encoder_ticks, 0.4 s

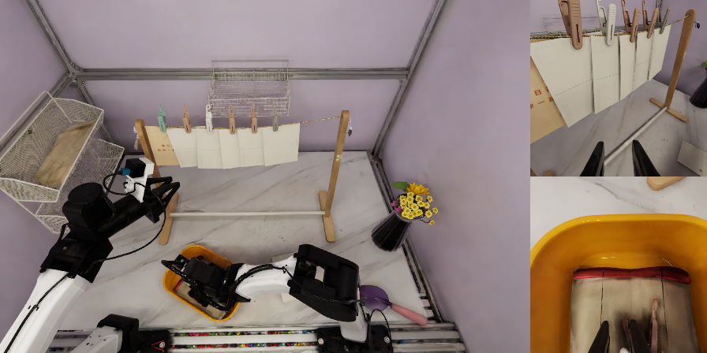R joints 71 111 64 -4 6 10, 158 142 46, 32 54 -78, 87 -50 1, 18. L joints -10 50 52 -12 28 4, 294 167 359, 76 -63 -17, -64 -77 1, 23. Camera -119 -52 888, 63 -2 -77, -2 -100 1
2858,3311,2772,2005,2115,2163,18,1929,2620,2640,1910,2367,2097,23

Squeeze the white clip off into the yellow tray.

2865,3318,2766,2043,2128,2170,13,1928,2624,2642,1909,2364,2097,24
